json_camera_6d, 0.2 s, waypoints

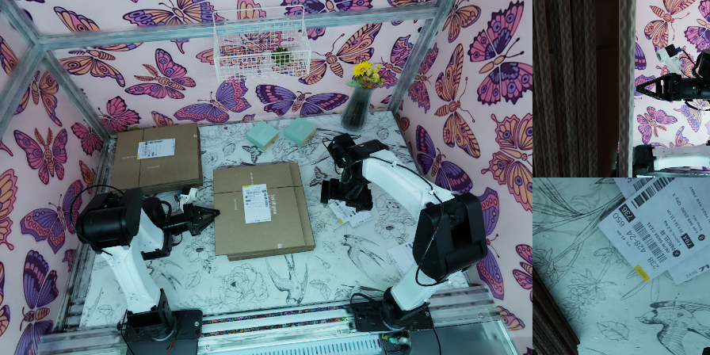R 221 84 845, -1 56 83, 98 15 -9, 94. L -152 111 880, 96 -23 18, 2 -55 -83, 6. Camera 876, -3 -53 -85
{"right": {"position": [0.221, 0.084, 0.845], "rotation": [0.174, -0.818, 0.548, 0.985, 0.148, -0.092], "gripper": 0.094}, "left": {"position": [-0.152, 0.111, 0.880], "rotation": [-0.291, -0.800, 0.525, 0.022, -0.554, -0.832], "gripper": 0.006}}

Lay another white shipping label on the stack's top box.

{"right": {"position": [0.251, 0.101, 0.834], "rotation": [0.345, -0.792, 0.503, 0.938, 0.293, -0.183], "gripper": 0.095}, "left": {"position": [-0.152, 0.110, 0.880], "rotation": [-0.306, -0.795, 0.524, 0.029, -0.558, -0.829], "gripper": 0.000}}
